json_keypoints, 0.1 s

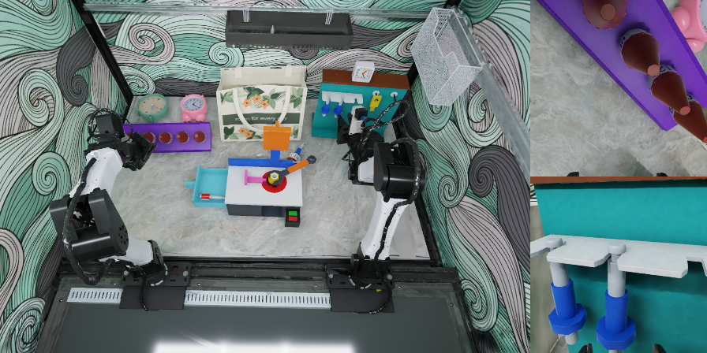R 512 -293 157, 98 22 1, 22 -98 -1, 36. L 355 362 155, 61 -11 -79, 59 -59 54, 45. Camera -194 -12 931, 51 0 -86, 1 -100 1
{"right": {"points": [394.9, -319.6, 155.8, 505.7, -265.9, 157.6, 518.0, -320.1, 157.0]}, "left": {"points": [282.5, 375.0, 250.0, 374.7, 342.1, 173.2, 335.8, 381.0, 137.7]}}

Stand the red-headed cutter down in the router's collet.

{"right": {"points": [394.9, -319.0, 159.8, 505.4, -264.5, 162.1, 518.1, -319.2, 161.8]}, "left": {"points": [254.3, 311.8, 262.1, 321.9, 275.1, 165.3, 270.6, 293.9, 140.8]}}
